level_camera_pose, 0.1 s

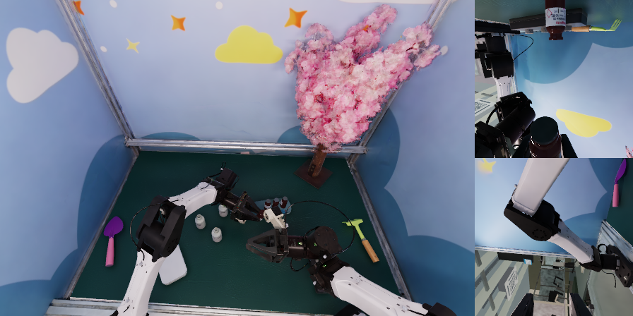R 38 598 234, -100 -8 3, -8 100 5, 32. L 77 719 385, 88 12 -46, 46 -1 89, 25. Camera 860, 0 73 68, 100 0 0
R509649309400492503492600505032 L519680346588512454546499589025

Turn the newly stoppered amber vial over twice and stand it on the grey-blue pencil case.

R510645307401488500488598513032 L518676345588508453547470583000
